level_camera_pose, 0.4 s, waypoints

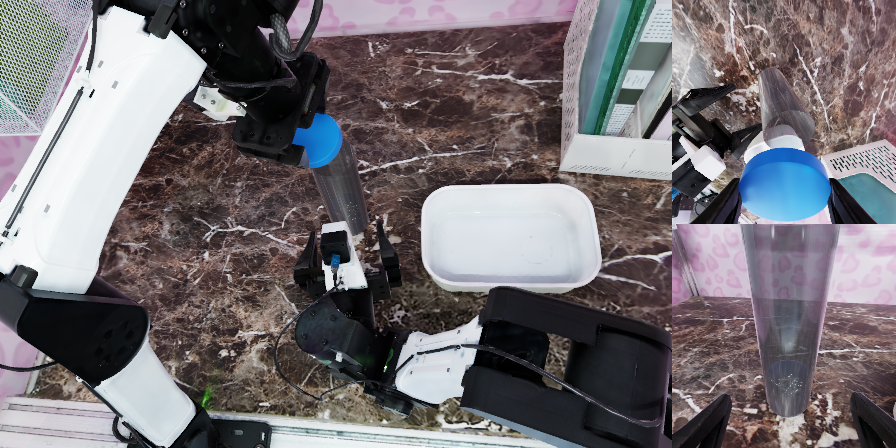R -88 632 289, -7 12 99, 100 -2 7, 89. L -106 455 337, 17 97 16, 33 -21 92, 63. Camera 710, -14 89 44, 99 16 0
R478658322493512599600498507089 L474614334517597516533479592063

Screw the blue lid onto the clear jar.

R476664336492512599600500508089 L474614334517597516533479592022
